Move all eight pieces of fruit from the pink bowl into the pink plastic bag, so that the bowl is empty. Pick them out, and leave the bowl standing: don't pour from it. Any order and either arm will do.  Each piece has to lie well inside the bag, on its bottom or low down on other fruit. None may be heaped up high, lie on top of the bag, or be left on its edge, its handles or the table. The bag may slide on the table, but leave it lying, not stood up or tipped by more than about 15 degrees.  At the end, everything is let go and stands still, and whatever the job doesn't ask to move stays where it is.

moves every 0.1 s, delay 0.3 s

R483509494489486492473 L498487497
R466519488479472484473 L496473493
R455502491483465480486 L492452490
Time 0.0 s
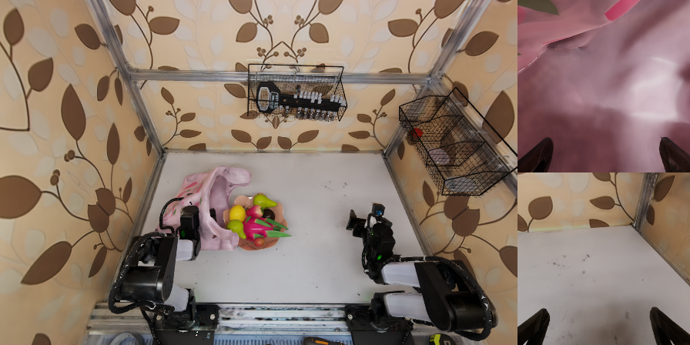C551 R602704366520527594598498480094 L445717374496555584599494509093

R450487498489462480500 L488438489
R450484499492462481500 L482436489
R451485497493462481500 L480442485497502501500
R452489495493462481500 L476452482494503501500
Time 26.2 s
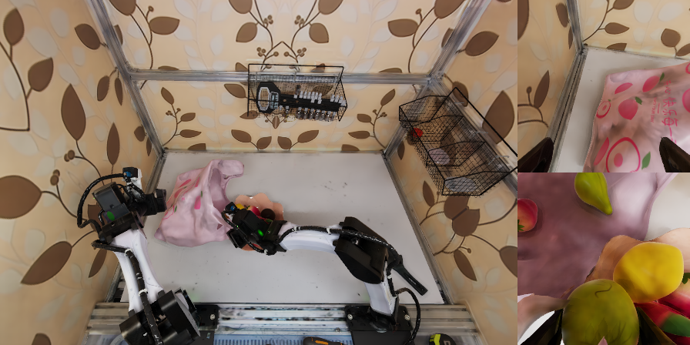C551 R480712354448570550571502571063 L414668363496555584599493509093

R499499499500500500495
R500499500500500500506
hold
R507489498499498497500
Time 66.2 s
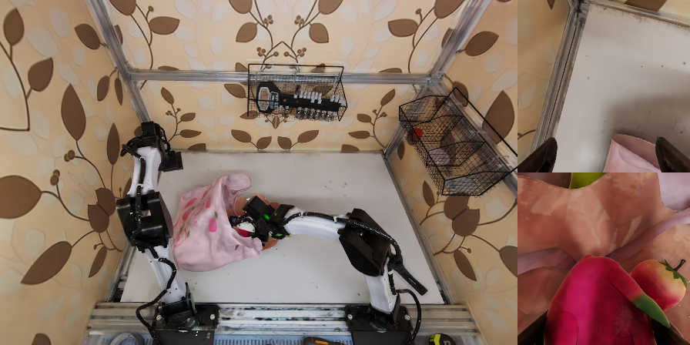C551 R496719356466588533514470594079 L414686404489589544597500524086

R504505498499500498495
R504505498499500498506
R504505498
R504505498
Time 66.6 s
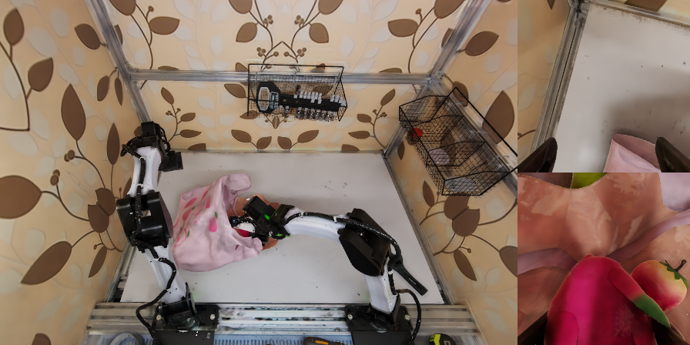C551 R496719356466588533514470594078 L414686404489589544597500524086

R504505498
R504505498
R504505498
R512491491495500494500
R520477484491499489500
R506449487489497498500
R488423492490494510500
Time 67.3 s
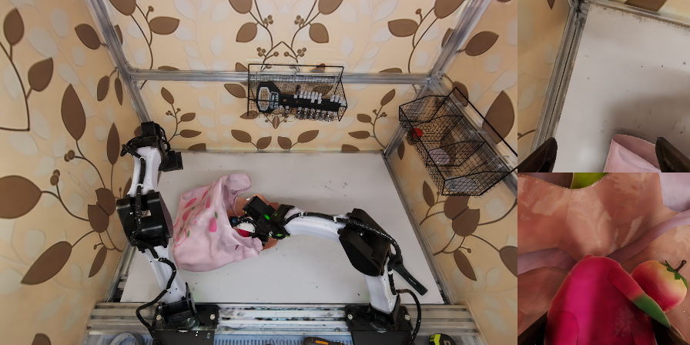C551 R496719356466588533513470594078 L414686404489589544597500524086

R458415499494493527500
R436416501498493538500
R437438496500495533500
R441454495503497528500
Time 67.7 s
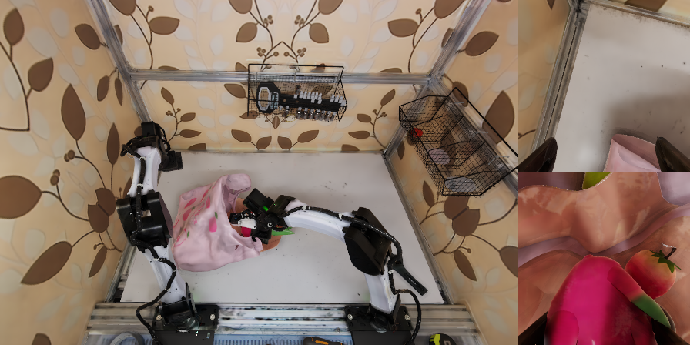C551 R499714354471593523510479597078 L414686404489589544597500524086

R455470493504498518500
R466485489503497511500
R477489492502498507500
R483486497502499507500
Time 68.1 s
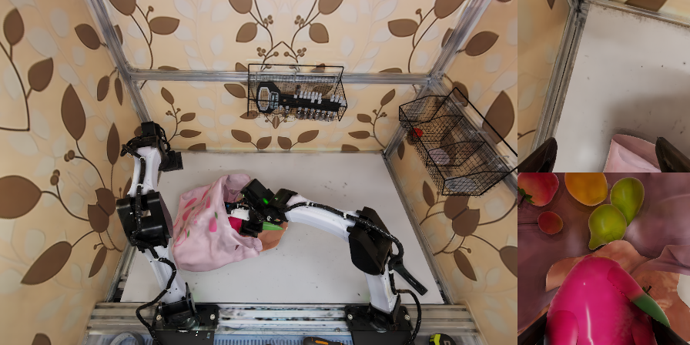C551 R485702354448584518511485598078 L414686404489589544597500524086

R486482500502500507500
R486480501502501508500
R486480501502501508500
R486480501502500508500
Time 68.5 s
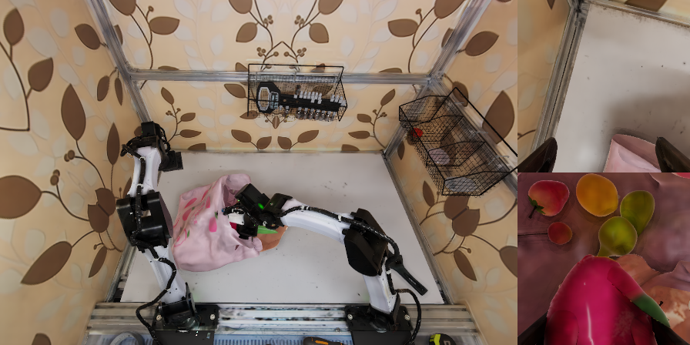C551 R482704351447583517509486599078 L414686404489589544597500524086

R487481500502500507500
R490483500502500505500
R492485500502500504500
R495486502502500503500
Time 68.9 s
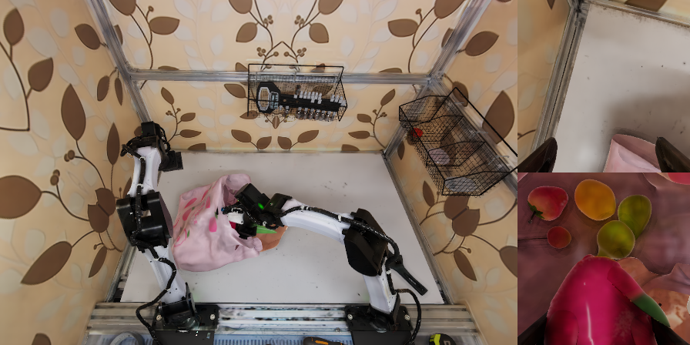C551 R480703352445582518510486598078 L414686404489589544597500524086

R497488503502500503500
R499491502
R501494501
R501494501
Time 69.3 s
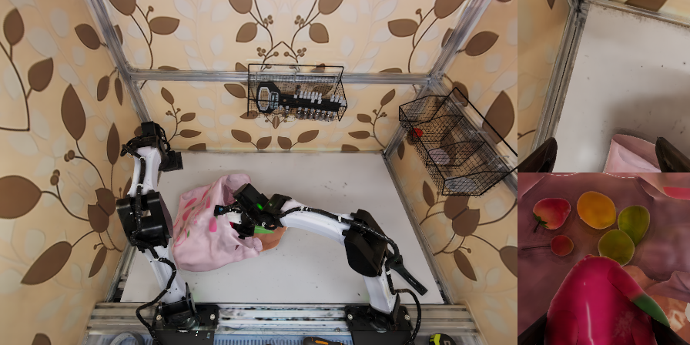C551 R478701351443580518510485598078 L414686404489589544597500524086

R501495501
R501495501
R501495500
R501496500
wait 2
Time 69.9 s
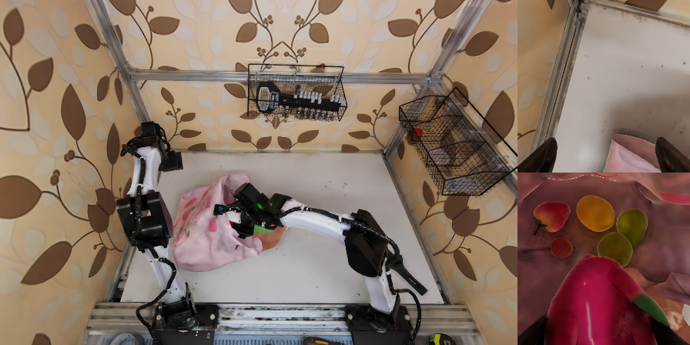C551 R478700351442579519510485598078 L414686404489589544597500524086

R501503500
R500503500
R500503500
R500503500
